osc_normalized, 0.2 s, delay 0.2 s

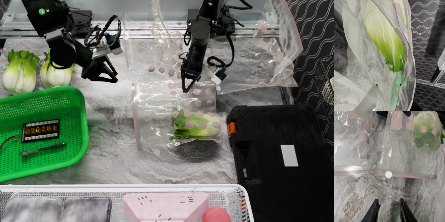R 308 -56 125, 16 66 -73, 94 13 32, 31. L 332 183 75, 90 -28 -34, 31 -15 94, 36. Camera 677 113 716, -38 0 -92, 1 100 0

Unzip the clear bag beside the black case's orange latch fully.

[0.003, 0.000, -0.006, -0.003, 0.002, 0.000, 0.30, -0.003, 0.001, 0.000, 0.000, 0.000, 0.000, 0.34]
